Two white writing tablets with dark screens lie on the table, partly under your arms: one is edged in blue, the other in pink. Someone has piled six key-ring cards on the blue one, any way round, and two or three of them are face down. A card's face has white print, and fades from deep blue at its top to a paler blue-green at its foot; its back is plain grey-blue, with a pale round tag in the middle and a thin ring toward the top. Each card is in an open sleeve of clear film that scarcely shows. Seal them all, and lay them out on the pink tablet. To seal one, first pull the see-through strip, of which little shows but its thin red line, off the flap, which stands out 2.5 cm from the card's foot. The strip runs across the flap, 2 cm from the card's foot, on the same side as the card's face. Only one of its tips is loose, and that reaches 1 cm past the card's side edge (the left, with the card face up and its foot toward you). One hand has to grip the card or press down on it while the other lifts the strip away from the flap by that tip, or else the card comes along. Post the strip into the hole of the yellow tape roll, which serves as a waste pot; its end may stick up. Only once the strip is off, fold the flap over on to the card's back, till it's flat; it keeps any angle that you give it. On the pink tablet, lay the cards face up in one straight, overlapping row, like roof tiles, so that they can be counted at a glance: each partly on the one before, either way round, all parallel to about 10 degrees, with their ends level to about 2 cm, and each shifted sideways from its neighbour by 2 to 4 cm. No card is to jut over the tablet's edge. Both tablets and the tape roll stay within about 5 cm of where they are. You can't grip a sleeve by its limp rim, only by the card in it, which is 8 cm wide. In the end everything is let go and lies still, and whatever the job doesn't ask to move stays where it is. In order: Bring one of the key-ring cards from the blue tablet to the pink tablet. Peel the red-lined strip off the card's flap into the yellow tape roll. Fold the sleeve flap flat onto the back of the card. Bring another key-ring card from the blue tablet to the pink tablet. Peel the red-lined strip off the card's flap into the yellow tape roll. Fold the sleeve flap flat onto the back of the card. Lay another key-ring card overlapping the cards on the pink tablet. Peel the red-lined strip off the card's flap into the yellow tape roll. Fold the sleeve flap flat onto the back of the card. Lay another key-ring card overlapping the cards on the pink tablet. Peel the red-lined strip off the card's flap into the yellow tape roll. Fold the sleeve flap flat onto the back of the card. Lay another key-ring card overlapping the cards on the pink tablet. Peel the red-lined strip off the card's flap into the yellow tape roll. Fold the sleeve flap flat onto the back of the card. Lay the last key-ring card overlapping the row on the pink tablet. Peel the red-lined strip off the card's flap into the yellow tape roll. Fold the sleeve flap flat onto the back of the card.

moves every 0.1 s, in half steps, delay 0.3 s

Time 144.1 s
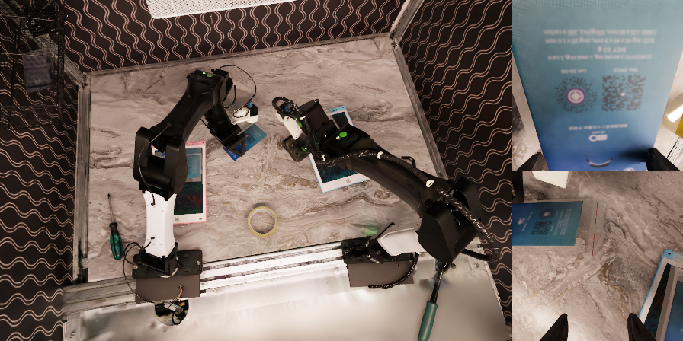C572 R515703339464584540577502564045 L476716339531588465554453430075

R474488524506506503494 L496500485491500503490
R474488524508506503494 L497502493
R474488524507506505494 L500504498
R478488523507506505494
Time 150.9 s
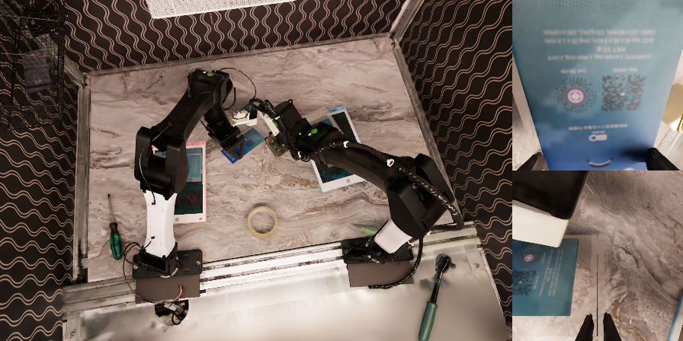C572 R504711347466583544579499562010 L475715336529587460555451433075

R525470547486524534500 L496500497
R529466545487522528500 L490502496
R533462546490522525500 L489502492499504504490
R538430528501514508500 L487502490497504506490
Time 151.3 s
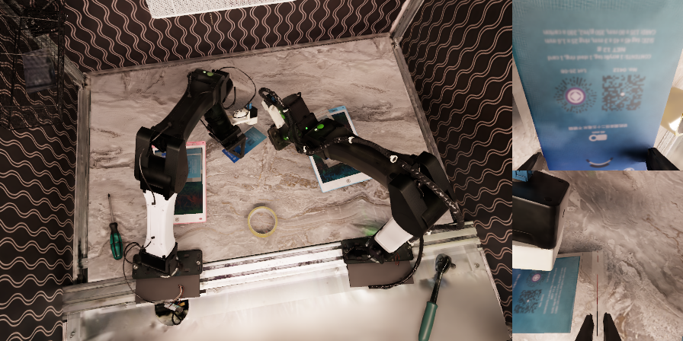C572 R503709351455579543581515557010 L476715337532586461556450434075

R543398511513506496500 L488502488497504506490
R535394483518502489500 L486502488497504506490
R528396462522500487500 L486502488497502508490
R516428438515500484500
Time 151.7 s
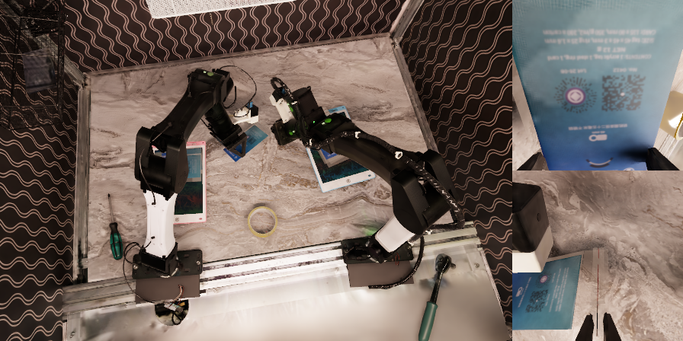C572 R505708351450579536581528551010 L477715337532587462555450433075

R502470413503496482500 L511496520507492493490
R498496400497494481500 L517496523508492491490
R504504399495498483500 L517496523508492491490
R511498431496502487500 L517496521508492491490
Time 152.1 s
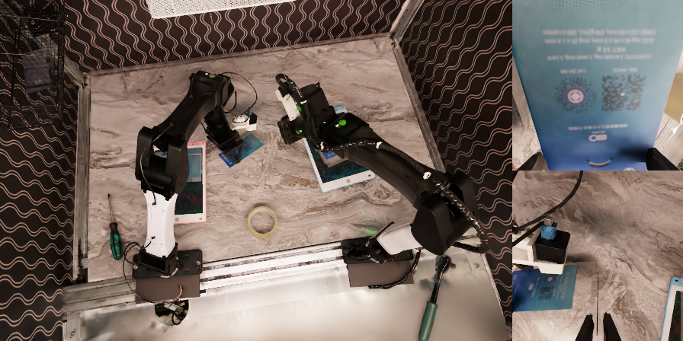C572 R508693347453576545583520553010 L473716333524587456555450433075

R509492435498504489500 L516494517507494493490
R505492430498504489500 L512494512505496495490
R501494409496502487500 L507494507
R505492430497502491500 L503494505
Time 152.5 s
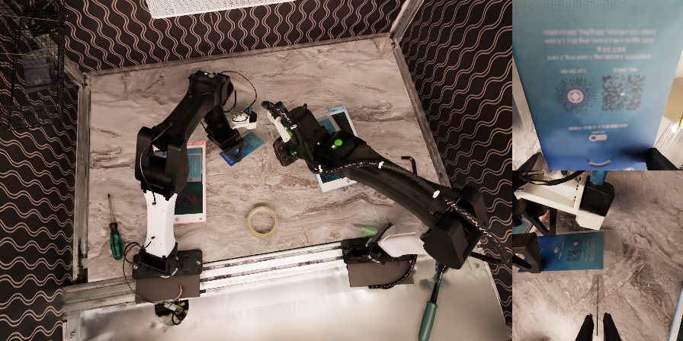C572 R506694333457580542581514557010 L474716334526587458555451433075

R511492435497504491500
R513496431498506489500
R508494414498504488500
R507494432498502489500
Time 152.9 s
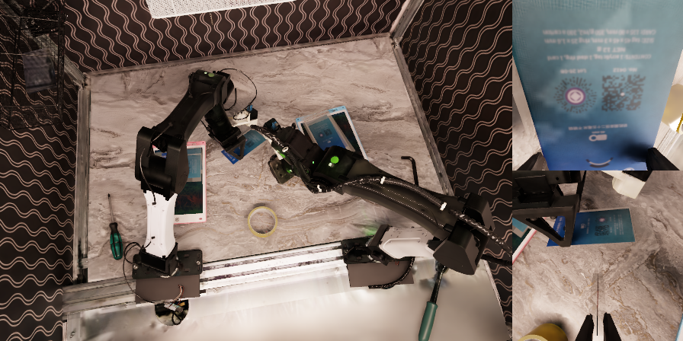C572 R504693321459582540580511559010 L475715336529587460555451433075

R512494437498506489500
R513492435498506488500
R507488418500504488500
R506484438499504492500
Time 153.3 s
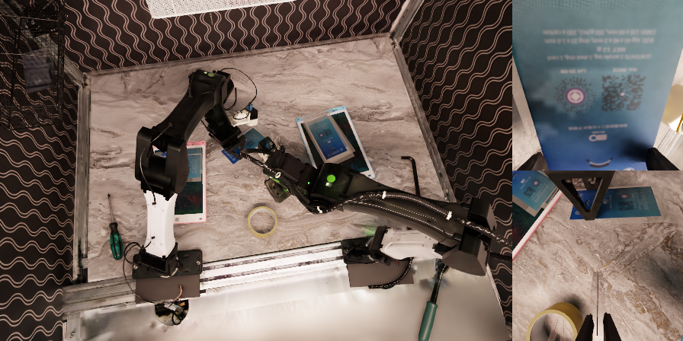C572 R502693309462584538579508561010 L475715336529587460555451433075

R507478446501508494500
R505478442501508492500
R500480425502504490500
R498506423500502488500
